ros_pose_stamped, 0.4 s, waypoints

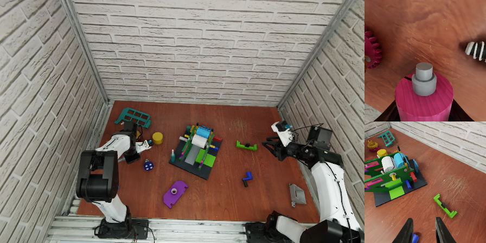R 305 -282 251, 64 54 -55, 65 -76 0, 31. L 325 332 43, 20 13 -97, -85 -48 -24, 53. Camera -111 93 905, 61 -2 -79, 2 -100 4
right_pose: {position: {x: 0.3045, y: -0.2821, z: 0.2511}, orientation: {x: -0.826, y: -0.304, z: -0.446, w: 0.162}}
right_gripper: {position: 0.0311}
left_pose: {position: {x: 0.3248, y: 0.3317, z: 0.0433}, orientation: {x: -0.858, y: 0.500, z: -0.053, w: 0.107}}
left_gripper: {position: 0.0528}

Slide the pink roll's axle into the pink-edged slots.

right_pose: {position: {x: 0.3043, y: -0.2820, z: 0.2509}, orientation: {x: -0.826, y: -0.304, z: -0.446, w: 0.162}}
right_gripper: {position: 0.0317}
left_pose: {position: {x: 0.3280, y: 0.3327, z: 0.0554}, orientation: {x: -0.857, y: 0.499, z: -0.064, w: 0.114}}
left_gripper: {position: 0.0407}
